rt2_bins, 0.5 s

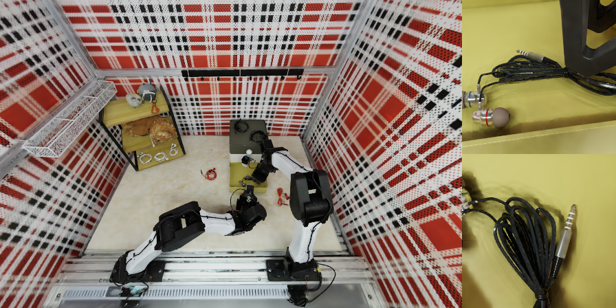R 395 -199 60, 14 26 -96, 86 -51 -1, 34. L 316 -153 31, 92 -15 -35, -17 -99 -2, 28. Camera -51 -69 794, 64 0 -77, -1 -100 -1

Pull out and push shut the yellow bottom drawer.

0 127 126 172 128 128 125 145 128 128 128 128 128 128 255
